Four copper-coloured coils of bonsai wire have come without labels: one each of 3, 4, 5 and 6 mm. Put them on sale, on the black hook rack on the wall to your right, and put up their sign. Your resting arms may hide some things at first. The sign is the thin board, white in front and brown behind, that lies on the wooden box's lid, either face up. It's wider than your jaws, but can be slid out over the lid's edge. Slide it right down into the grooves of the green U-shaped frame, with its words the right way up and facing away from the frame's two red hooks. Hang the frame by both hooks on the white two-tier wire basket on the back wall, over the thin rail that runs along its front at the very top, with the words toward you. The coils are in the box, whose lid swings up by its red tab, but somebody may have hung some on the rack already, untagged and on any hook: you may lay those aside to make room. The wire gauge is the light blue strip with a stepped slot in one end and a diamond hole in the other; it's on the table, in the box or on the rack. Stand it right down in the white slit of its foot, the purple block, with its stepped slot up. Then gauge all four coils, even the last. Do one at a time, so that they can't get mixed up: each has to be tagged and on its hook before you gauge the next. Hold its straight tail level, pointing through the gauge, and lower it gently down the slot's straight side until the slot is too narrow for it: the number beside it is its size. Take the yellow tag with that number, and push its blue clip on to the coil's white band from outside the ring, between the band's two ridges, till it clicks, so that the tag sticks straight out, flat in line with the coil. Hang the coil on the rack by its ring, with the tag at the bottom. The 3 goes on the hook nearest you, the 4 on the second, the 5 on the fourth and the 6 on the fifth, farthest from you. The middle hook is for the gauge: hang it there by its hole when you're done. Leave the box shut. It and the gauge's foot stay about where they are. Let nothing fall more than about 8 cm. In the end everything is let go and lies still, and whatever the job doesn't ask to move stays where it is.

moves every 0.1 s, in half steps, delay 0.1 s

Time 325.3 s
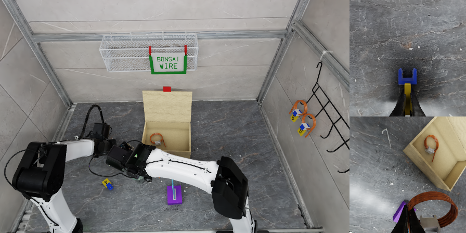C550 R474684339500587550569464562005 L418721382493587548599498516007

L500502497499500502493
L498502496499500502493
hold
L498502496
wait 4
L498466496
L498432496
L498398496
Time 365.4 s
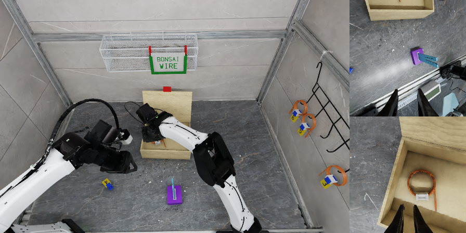C550 R472701386478589539595511528017 L462671330546587514588457479029

R499514494497496495500
R501514493495496493500
R500516490495496493500
R503516490495496493500
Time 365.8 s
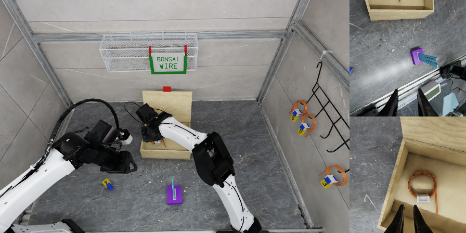C550 R471702387478589540595511528017 L462671330546587514588457479029

R506512489494498495500
R506506492495498496500
R504504495
hold
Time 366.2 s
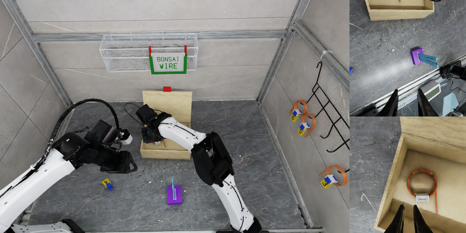C550 R472703385479590538595510529017 L462671330546587514588457479029

hold
hold
hold
R494520511
R489540520
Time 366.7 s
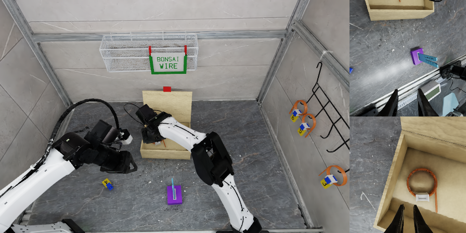C550 R472703385479590537595510529017 L462671330546587514588457479029

R489540520
R487540520
R487528523505500504500
R485514526508500506500
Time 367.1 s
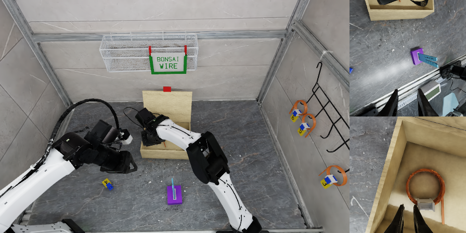C550 R471712386481592535595508530017 L462671330546587514588457479029

R487512526508500506500
R489512524506500505500
R490512523505502504500
R494516521
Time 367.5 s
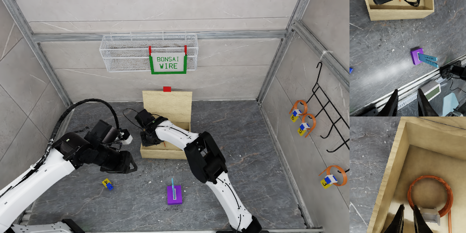C550 R469714389479591536595509530017 L462671330546587514588457479029

R496516518
R498514516
R498512516
R498514516
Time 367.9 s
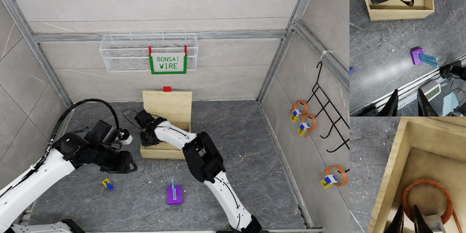C550 R468716390479591536595509530017 L462671330546587514588457479029

R500510513
R501508511
R502506507
R504506508
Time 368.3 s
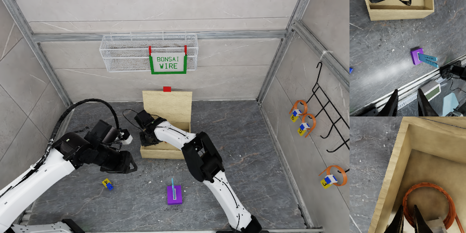C550 R468717391479591537595510530017 L462671330546587514588457479029

R505506507
R503506505
R503504505
R503506502
R502504501
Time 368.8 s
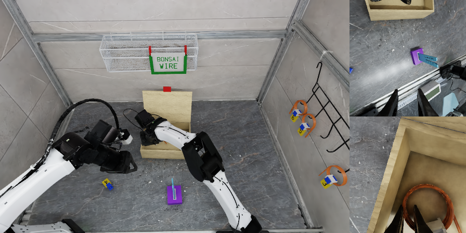C550 R468717391479590538595510530017 L462671330546587514588457479029

R503504500
R503504500
R503504500
R503504500
R503504500
R503504500
R503502500
R501504498
R501502498
R501502498500500500484
R501502498500500500484
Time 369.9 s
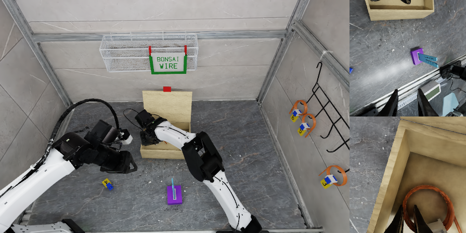C550 R468717392479590538595510530007 L462671330546587514588457479029

R502502497500500500495
R502502497500500500495
R502502497500500500495
R502504497
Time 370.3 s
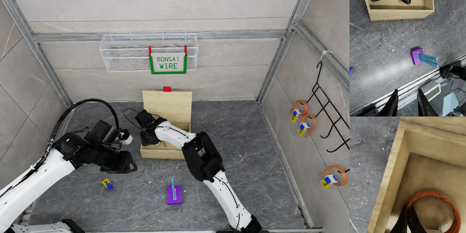C550 R468717392478590538595510530007 L462671330546587514588457479029

R502504497
R502504497
R502502497
R502460497
R502418497
R502376497
R499340502
R500372500
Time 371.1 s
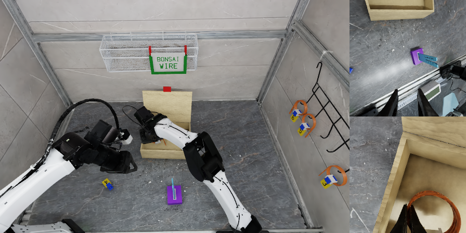C550 R467706393478590538595510530007 L462671330546587514588457479029

R507424491
R516474482494500495495
R511482486495500496495
R505476494
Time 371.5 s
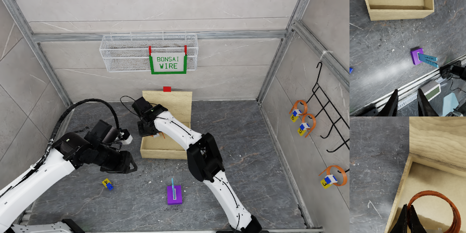C550 R468700392479591537595510530007 L462671330546587514588457479029

R501474498
R497472500
R496472502
R495476503
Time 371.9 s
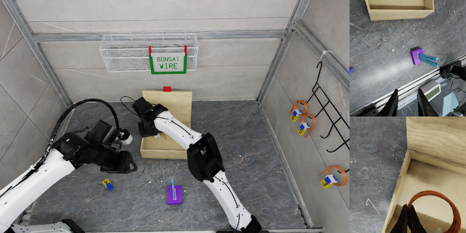C550 R469699391480591536595509530007 L462671330546587514588457479029

R499482502
R499484502
R497486500
R497486500
R499486502
R499486502
R497486500
R499488502
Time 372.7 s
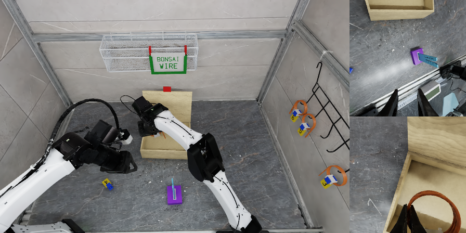C550 R468698391479591537595510530007 L462671330546587514588457479029

R499490502
R499494502
hold
hold
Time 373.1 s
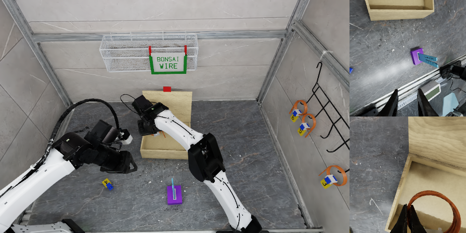C550 R468697392479590538595510530007 L462671330546587514588457479029

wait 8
R517490478502486497495
R535476459508474493495
R539472454509472495495
R535454456515466497495
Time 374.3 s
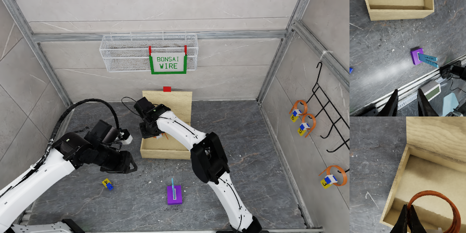C550 R474695385480591535593507536007 L462671330546587514588457479029

R529456460518462499495
R531478458514464496495
R531484451512462494495
R531484445513462493495
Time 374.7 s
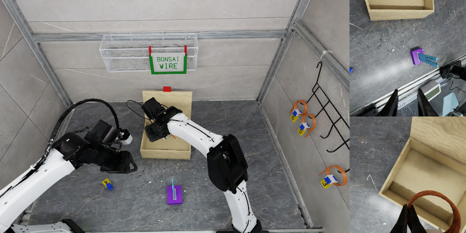C550 R479686379474588539586503551007 L462671330546587514588457479029

R530488442511464493495
R528484438512462494495
R525482433512462494495
R526490429511462493495
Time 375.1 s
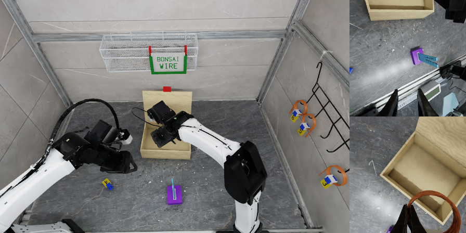C550 R486681369470587540577497563007 L462671330546587514588457479029

R524492425512462492495
R517494417510460490495
R517498411510460490495
R515502410507460491495
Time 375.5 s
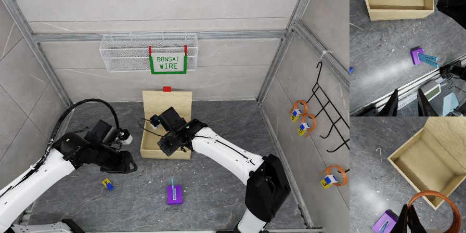C550 R491676357466585541566490575007 L462671330546587514588457479029

R516506408507462491495
R516510406507462488495
R511520432502470488495
R512522430503470487495
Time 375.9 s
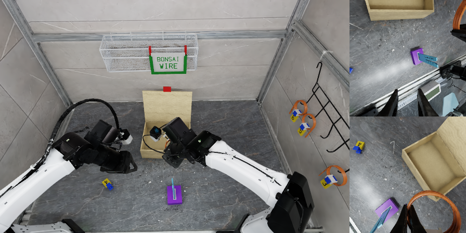C550 R494671344459582540552484584007 L462671330546587514588457479029

R513526426501470486495
R515528410502466484495
R513522403505464484495
R512522405508462483495
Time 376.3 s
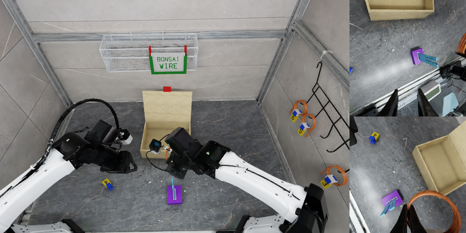C550 R495670332455581537538480590007 L462671330546587514588457480029

R511530419506468482495
R509538421509464479495
R505540420510462477495
R490550416510462477495
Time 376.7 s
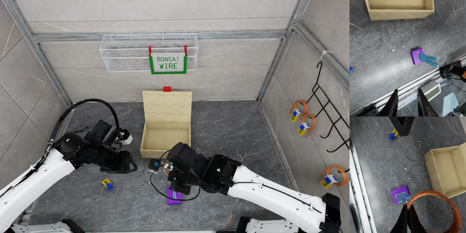C550 R495669318451581533519473594007 L462671330546587514588457480029

R478556419511466480495
R483556448508478483495
R466564478506490487495
R448566505503500492495
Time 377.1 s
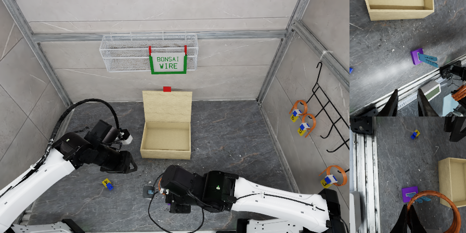C550 R492673306450582528502469595007 L462671330546587514588457480029

R433572511503502492495
R444566507501502493495
R454560507
R464554510
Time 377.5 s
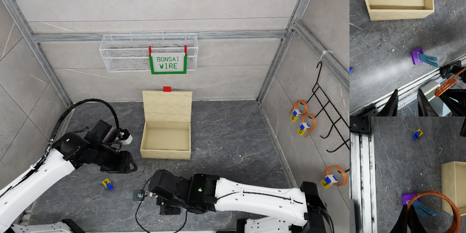C550 R484680308452583529501468595007 L462671330546587514588457480029

R469556511
R481552508
R491552505
R499550502
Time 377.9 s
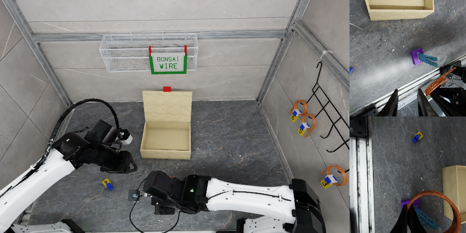C550 R481682309451582529502468595007 L462671330546587514588457480029

R503554500
R503554500
R504550501
R504550501
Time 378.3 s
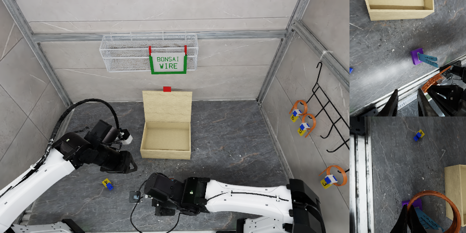C550 R481686309451582529502468595007 L462671330546587514588457480029

R504546501
R503538502
R502532501
R502530501
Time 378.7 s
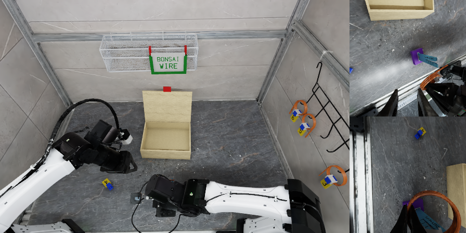C550 R481688309451582529502468595007 L462671330546587514588457480029

R503532500
R503532500
R503530500
R502520501
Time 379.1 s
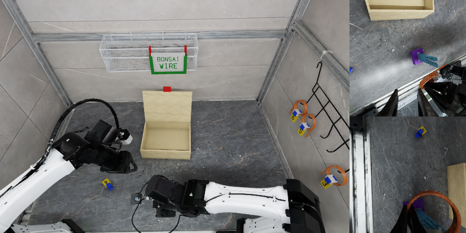C550 R482690309452583529501468595007 L462671330546587514588457480029

R500510500
hold
hold
hold
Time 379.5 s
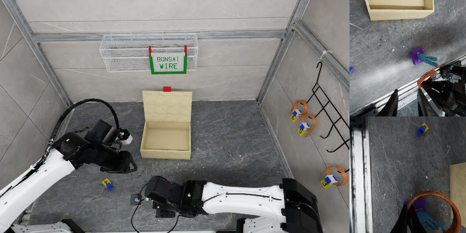C550 R482692309453583529501468595007 L462671330546587514588457480029

hold
R504508501
R509512502503498500495
R513518503
R513516503
R508508503503496502495
R503504502503496505495
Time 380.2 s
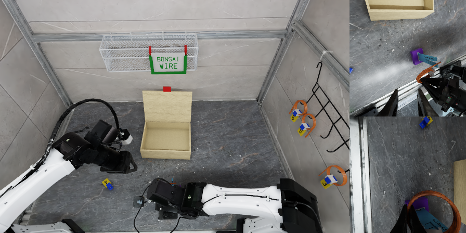C550 R484697309455585529500468595007 L462671330546587514588457480029

R499502502503496505495
R497504500502498507495
R497504500502498507495
R497508500502498507495
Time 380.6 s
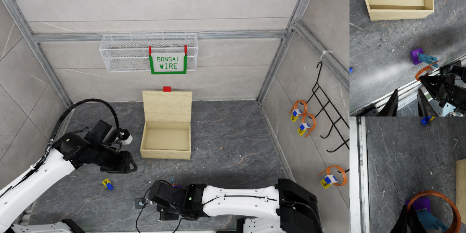C550 R485700309455584529500467594007 L462671330546587514588457480029

R497510500
R494510501
R494510501
R494514501
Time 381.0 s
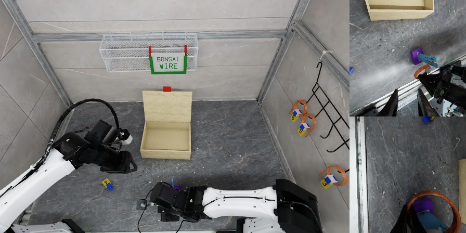C550 R485702309453583529500467594007 L462671330546587514588457480029

R496518502
R497520500
R497512500
R494510501
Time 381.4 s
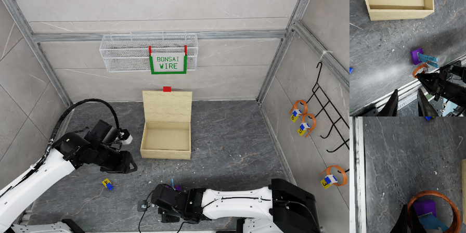C550 R485705309453583530500467594007 L462671330546587514588457480029

R494510501
R497510500
R498514499
R497514500
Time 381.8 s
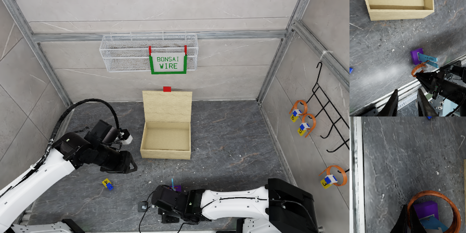C550 R485707309453583530500467594007 L462671330546587514588457480029

R497514500
R498510499
R501510496
R501510493
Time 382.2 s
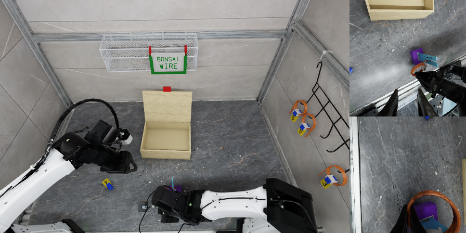C550 R485707310452582532502465594007 L462671330546587514588457480029

R501510493
R501510493
R502510494
R502510494
R502510494
R502510494
R501510493
R501510493
R502510494
R502510494
R502504494 L479516507489488504517
R501498496 L457534512481476508517
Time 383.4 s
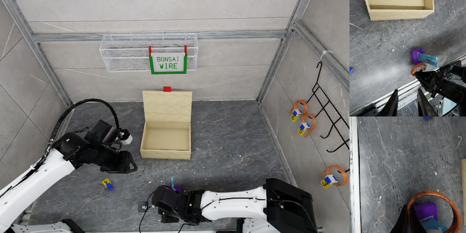C550 R485708310452582532502464593007 L462671330546588514588457480036

R501492496 L439550516470466512509
R501488496 L434560509466464514500
R498484496 L433562503463464514500
R497478498 L433562501462462513500
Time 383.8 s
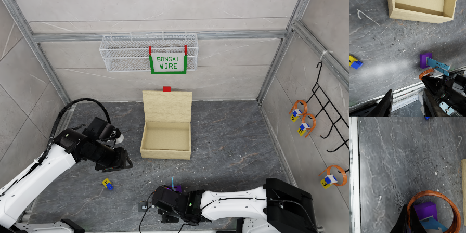C550 R485708310452582532501464593007 L452678335539591511592461502045

R490474497 L432560502462462513500
R484468498 L433562501460462515500
R474466500 L433562498460462515500
R470466499 L431562497460462515500
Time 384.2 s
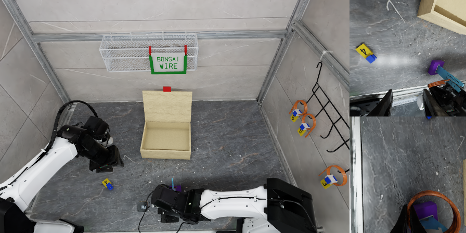C550 R484706310453583530500466594007 L442686338532595504591468526045

R470468499 L428560497460460515500
R473468499 L430560495459460516500
R467454497 L431558494459460516500
R461440495 L431556494459460516500
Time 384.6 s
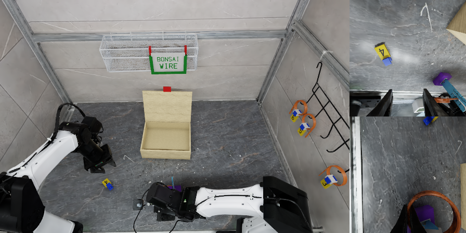C550 R480704310453583530499466594007 L431695341527596494585480549045

R464422494496506502495 L431552497460460515500
R475416493492512501495 L434546499463462514500
R492436494491514498495 L453528496471472510500
R505448494485520496495 L473522486478482508500
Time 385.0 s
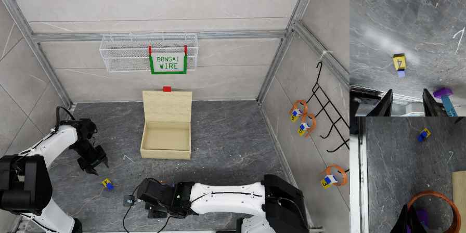C550 R474693310451582529503468595007 L421704344524596484574493567045

R512456492481526495495 L491518480485490506500
R509452492480528497495 L496520476486494504500
R505460494484522500495 L496520476486496504500
R506466492483520499495 L500524472485496503500
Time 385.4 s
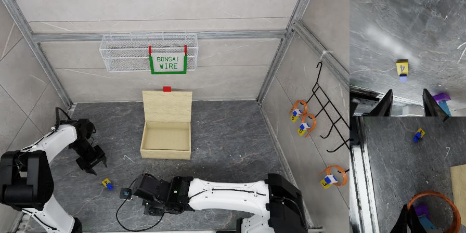C550 R474688310455585528513475596007 L420706344523596484572494569045

R509472492483520499495 L501524473485496503500
R505466491483520499495 L504526470485498503500
R503462492484520500495 L502524471486498502500
R502464494486518502495 L501522470486498502500
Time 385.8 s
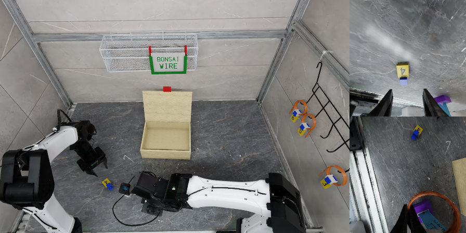C550 R474686309458587526521482596007 L420708344523596483571495570045

R505468494479526501495 L501516473488498503500
R505468494473534502495 L501514473488498503500
R505472494476528501495 L501510473488498503500
R507476495484520500495 L501510473486498502500
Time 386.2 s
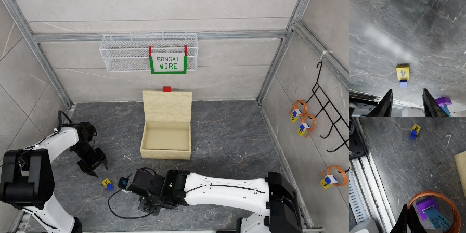C550 R474683308460589522532491594007 L420709344523596484571494570045

R510482497490512500495 L501508473485500503500
R507482498496506499495 L500508472485500503500
R504480498 L501506473486500502500
R501478498 L500502477489500501500
